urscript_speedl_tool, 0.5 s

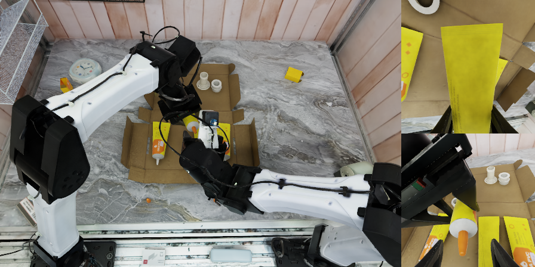R 6 577 291, -24 44 87, 96 22 16, 56. L -13 588 347, 30 95 1, 88 -28 39, 40. Camera 702, 3 89 45, 100 -3 0

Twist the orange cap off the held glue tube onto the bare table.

speedl(in_tool([-0.001, -0.001, 0.001, 0.00, -0.01, 0.00]), a=5) # right
rq_move(98) # right
speedl(in_tool([0.000, 0.000, 0.000, 0.00, 0.00, 0.00]), a=5) # left
rq_move(172) # left
